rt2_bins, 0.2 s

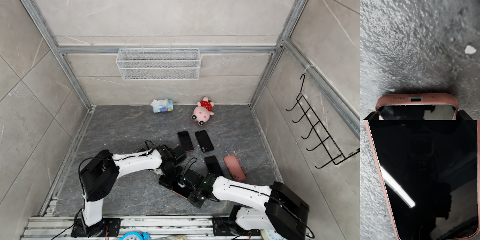R 117 -136 24, 10 13 -99, 79 -61 0, 0. L 190 -30 29, -12 -18 -98, 86 -50 -2, 72. Camera -117 -57 888, 64 -1 -77, -1 -100 0

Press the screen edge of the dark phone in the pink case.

0 127 128 128 128 128 128 255 128 128 128 128 128 128 52
